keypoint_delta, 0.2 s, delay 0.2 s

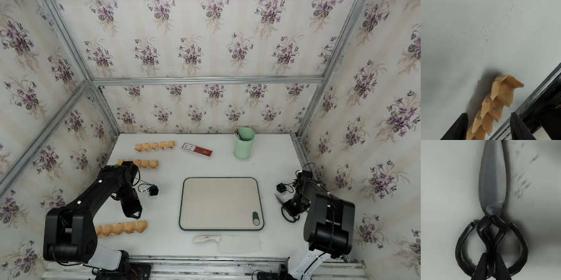R 354 900 362, 0 100 0, 88 0 47, 8. L -332 819 339, 6 98 -17, 51 -17 -84, 46. Camera 916, -1 74 67, 100 2 0

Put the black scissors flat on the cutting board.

R494475496503499493490500485 L385510524472449416521496426
